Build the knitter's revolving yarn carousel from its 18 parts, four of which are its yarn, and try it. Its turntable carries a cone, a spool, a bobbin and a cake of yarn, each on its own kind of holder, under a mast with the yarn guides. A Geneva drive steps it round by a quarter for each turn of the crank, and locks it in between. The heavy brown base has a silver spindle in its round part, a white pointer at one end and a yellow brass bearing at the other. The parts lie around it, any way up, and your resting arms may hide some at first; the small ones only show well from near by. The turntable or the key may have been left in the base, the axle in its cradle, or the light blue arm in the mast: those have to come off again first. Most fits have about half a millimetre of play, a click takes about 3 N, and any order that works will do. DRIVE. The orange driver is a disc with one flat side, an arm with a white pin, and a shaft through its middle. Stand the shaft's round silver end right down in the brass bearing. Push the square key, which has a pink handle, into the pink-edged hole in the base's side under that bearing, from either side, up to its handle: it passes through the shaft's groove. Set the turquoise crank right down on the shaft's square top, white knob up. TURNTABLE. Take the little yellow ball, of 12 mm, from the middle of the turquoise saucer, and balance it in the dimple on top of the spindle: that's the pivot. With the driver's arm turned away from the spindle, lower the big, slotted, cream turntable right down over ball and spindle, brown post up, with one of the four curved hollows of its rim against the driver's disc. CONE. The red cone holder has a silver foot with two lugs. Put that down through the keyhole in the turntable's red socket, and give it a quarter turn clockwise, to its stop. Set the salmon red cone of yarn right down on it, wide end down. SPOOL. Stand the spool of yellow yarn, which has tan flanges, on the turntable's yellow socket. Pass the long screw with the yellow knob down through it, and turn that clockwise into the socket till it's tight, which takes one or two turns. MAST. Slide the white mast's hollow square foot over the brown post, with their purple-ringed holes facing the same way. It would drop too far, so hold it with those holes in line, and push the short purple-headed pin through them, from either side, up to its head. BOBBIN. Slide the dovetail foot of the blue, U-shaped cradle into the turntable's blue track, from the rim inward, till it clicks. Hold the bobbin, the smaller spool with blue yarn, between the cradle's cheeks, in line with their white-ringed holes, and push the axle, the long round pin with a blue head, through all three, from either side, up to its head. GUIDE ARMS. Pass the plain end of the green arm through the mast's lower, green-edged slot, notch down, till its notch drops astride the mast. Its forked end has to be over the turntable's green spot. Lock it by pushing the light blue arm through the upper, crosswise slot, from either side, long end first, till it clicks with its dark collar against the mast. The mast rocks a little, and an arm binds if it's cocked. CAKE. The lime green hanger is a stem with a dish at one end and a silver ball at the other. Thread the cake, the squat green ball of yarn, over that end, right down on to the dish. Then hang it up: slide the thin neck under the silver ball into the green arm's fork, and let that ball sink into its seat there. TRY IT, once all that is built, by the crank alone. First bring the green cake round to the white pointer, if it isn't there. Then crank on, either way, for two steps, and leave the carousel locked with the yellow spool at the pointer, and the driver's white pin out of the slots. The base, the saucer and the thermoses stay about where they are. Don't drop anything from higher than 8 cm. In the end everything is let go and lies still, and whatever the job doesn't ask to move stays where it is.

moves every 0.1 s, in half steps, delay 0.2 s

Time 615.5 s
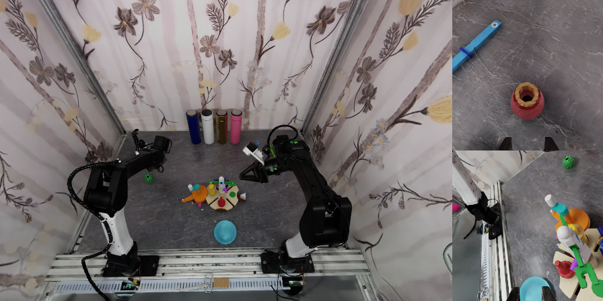C550 R511652346410544493518551584017 L403699394448574543567505574025

L498486500
L498488500
L500494500
hold
hold
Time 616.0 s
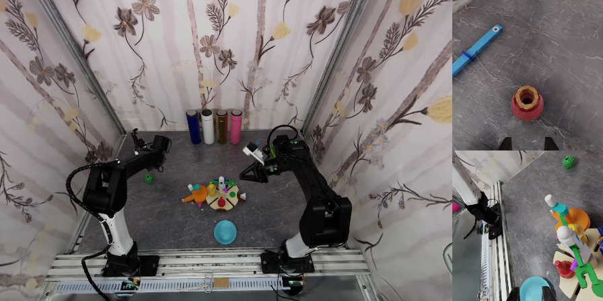C550 R511652346410544493518551584017 L403698395447573543567504574025

hold
L498502506502500498530
L495504512502502498530
L484518521502502498516
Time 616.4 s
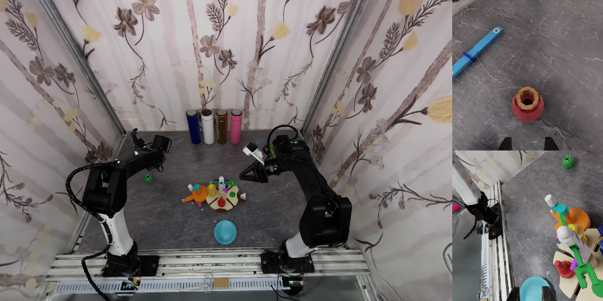C550 R511652346410544493518551584017 L403698395447573544567504574031

L478530526
L478540526
L488546521
L495552518494504498500
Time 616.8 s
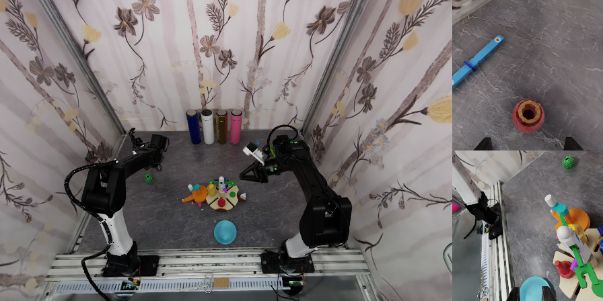C550 R511652346410544493518551584017 L400697397446571545566503575054

L497552516494504496500
L497550516494502496500
L495550514492502495500
L497548514492502495500
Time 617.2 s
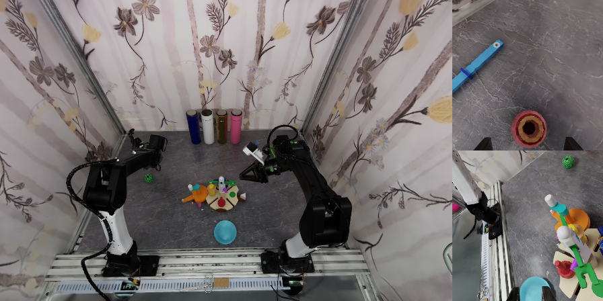C550 R511652346410544493518551584017 L397699399446571545566503575054

L497544516494504496500
L496540520496504496500
L499534518498504496500
L503532516498504496500
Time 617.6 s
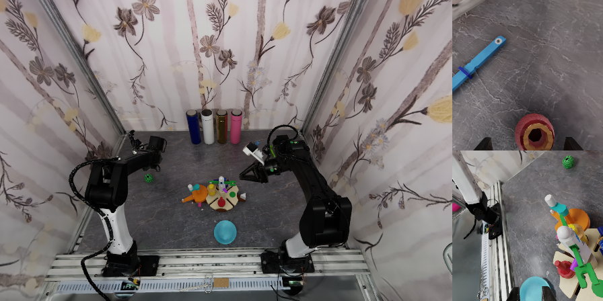C550 R511652346410544493518551584017 L396703399445571543566505575054

L507528515498504496500
L507528511497504494500
L507530509497504494500
L507530509494502496500
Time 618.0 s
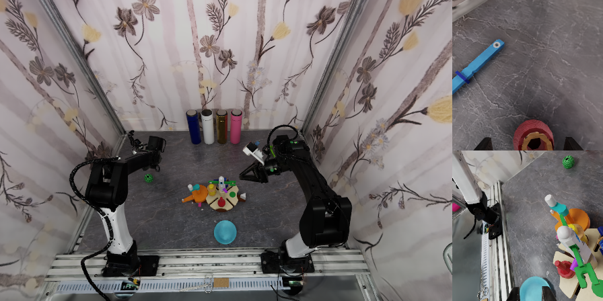C550 R511652346410544493518551584017 L395703400445571544566504575054

L505526508496502496500
L503514506
L502500504
L500492506
